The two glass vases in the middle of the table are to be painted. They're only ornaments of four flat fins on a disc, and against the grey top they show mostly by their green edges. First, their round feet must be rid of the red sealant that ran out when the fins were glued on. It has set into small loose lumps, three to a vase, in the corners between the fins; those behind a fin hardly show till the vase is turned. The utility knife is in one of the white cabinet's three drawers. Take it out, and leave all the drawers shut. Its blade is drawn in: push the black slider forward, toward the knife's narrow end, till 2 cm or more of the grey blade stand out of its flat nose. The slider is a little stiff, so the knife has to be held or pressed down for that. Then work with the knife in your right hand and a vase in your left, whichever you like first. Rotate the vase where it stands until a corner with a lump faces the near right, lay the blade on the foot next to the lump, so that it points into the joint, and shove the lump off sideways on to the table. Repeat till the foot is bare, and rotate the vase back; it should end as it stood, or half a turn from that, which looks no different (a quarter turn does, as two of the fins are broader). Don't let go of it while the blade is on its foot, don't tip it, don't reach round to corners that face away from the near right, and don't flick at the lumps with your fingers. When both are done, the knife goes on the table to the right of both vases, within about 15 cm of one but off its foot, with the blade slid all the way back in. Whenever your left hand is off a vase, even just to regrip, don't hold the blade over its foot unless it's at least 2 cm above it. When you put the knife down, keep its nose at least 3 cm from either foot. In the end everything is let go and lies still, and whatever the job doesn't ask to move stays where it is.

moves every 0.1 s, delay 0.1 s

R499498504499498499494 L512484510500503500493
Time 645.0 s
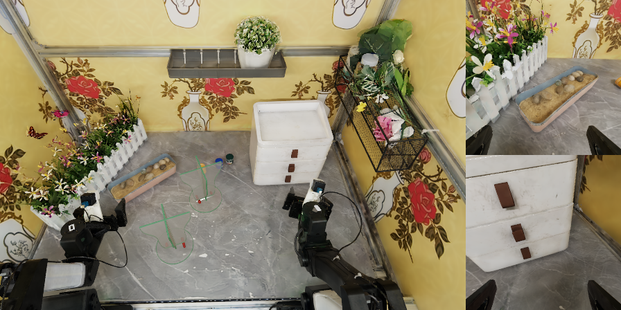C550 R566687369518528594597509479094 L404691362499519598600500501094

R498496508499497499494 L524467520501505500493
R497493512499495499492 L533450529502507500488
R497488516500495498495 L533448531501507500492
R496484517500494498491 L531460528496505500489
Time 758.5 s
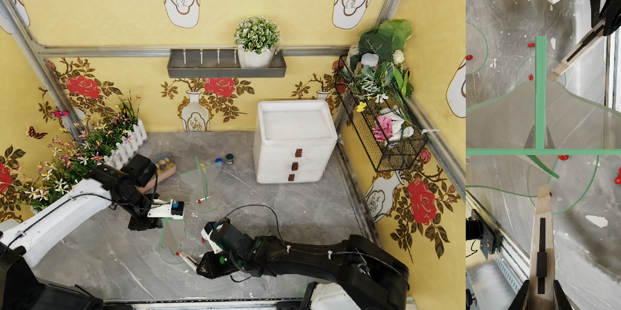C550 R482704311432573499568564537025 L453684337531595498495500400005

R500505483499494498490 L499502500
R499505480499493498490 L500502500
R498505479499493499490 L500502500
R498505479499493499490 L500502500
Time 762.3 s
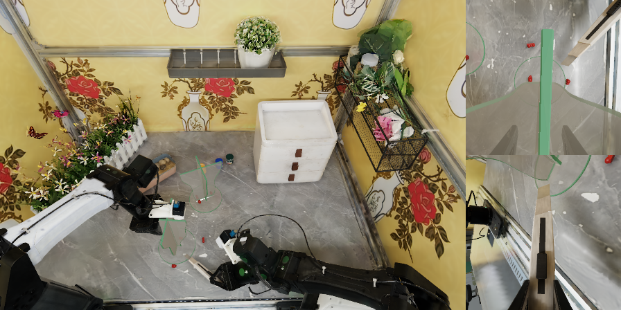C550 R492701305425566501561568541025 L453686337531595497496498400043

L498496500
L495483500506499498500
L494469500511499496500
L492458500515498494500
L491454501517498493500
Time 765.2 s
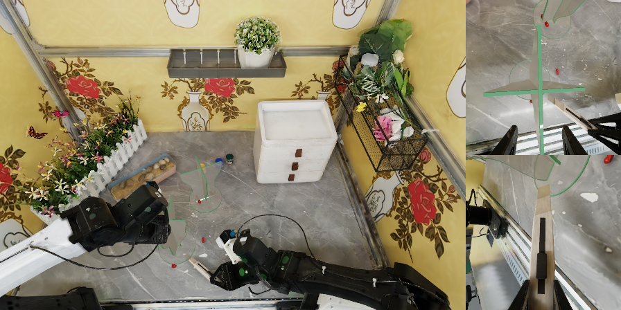C550 R493701305425567501561568541025 L457671327519590539598483491043

L500498505503499501500
L500498503
hold
hold
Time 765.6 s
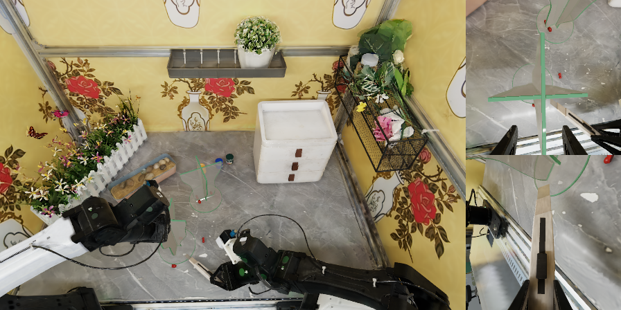C550 R493701305425567501561568541025 L457671329517589542599485492043

hold
hold
L504506499498501502500
L506513499496502504500
L506520501494501507500
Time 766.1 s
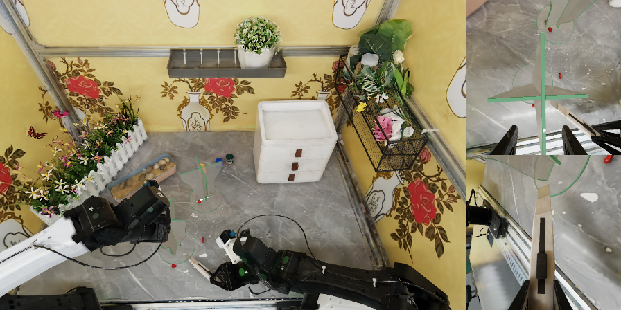C550 R493701305425567501561568541025 L457672329516590541599486492043

L504522502494500507500
L502520502494499507500
L500513501496500504500
L499511501497499504500
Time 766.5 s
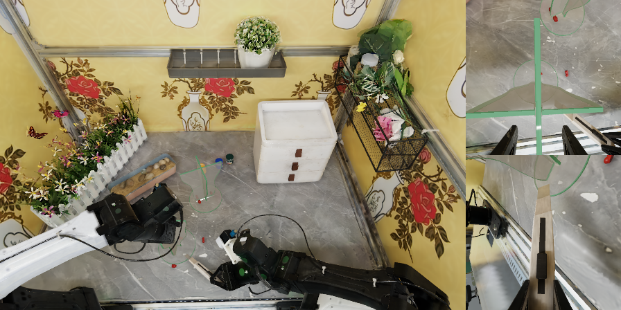C550 R493701305425567501561568541025 L459678330509593536599494492043

L499509500497499503500
L498511500496499504500
L498511501496499504500
L498511501496499504500
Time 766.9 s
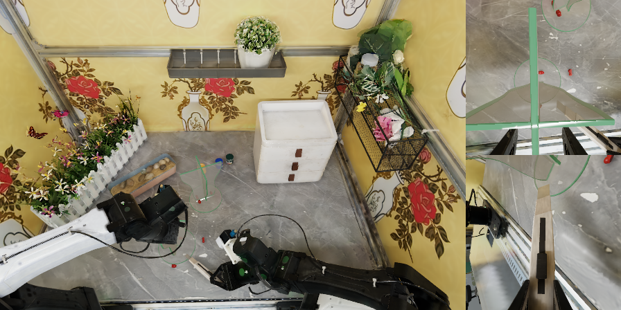C550 R493701305425567501561568541025 L459681330506594533600497492044

L498510500496499504500
L497509501497499503500
L497505500498499502500
L497502500
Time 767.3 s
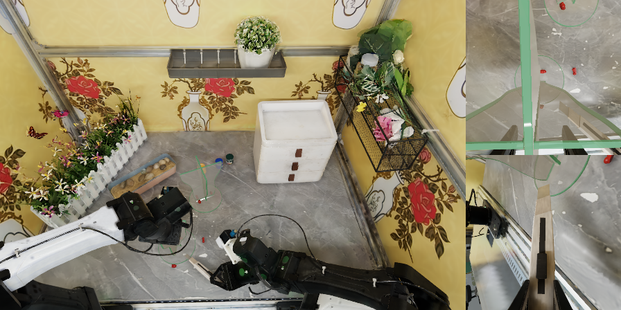C550 R493701305425567501561568541025 L460684330502595531600500492044

L496502499
L496502499
L496502499
L496502499
L496502499
L497502499
L497502499
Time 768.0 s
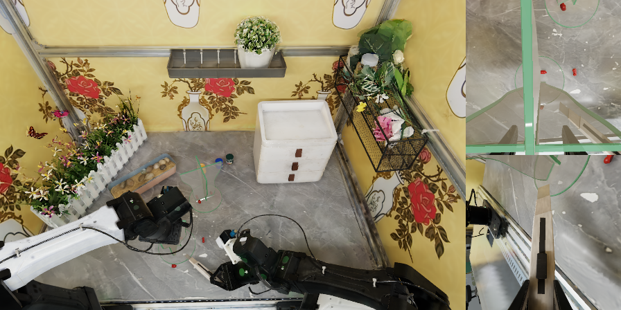C550 R493701305425567501561568541025 L459684331502595531600500493044

L498502498
L498501498
L499501498
L500501499499500500460
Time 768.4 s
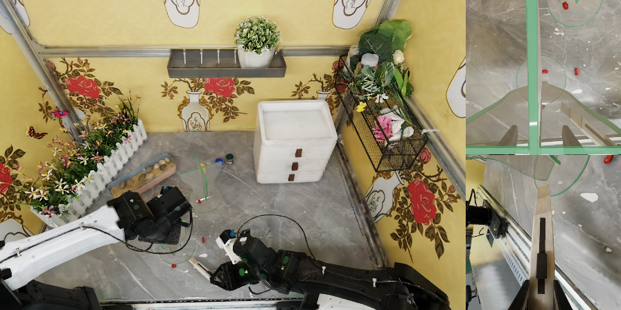C550 R493701305425567501561568541025 L459684331501595530600501493044

L500501499499500500460
L500501499499500500479
hold
hold
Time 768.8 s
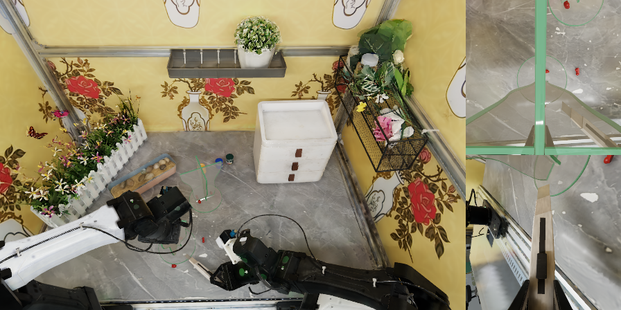C550 R493701305425567501561568541025 L458684331501595530600501494005

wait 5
R503492496501501500490 L501496500
R507484491502501500490 L500492500501500500496
R502479489509501499490 L501488501
R495478488514501499490 L502483502
R488490490518503497490 L501484502502503499496
